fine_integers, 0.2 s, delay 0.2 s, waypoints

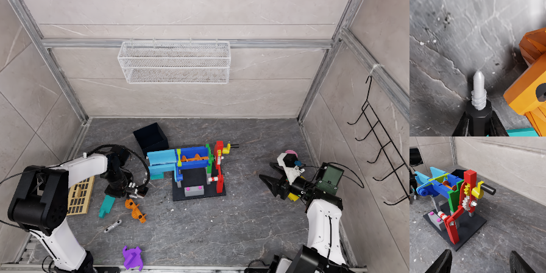R 287 -287 217, 65 72 -25, 74 -67 0, 60. L 299 253 20, -1 0 -100, -96 26 0, 21. Camera -115 -77 873, 65 1 -76, 1 -100 0
28699,-28662,21714,-19676,-8653,-15281,5986,29941,25340,1962,19032,-24905,-12,2109

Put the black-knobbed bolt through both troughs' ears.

28728,-28630,21677,-19649,-8688,-15329,6018,29886,24318,6940,19001,-24932,47,0
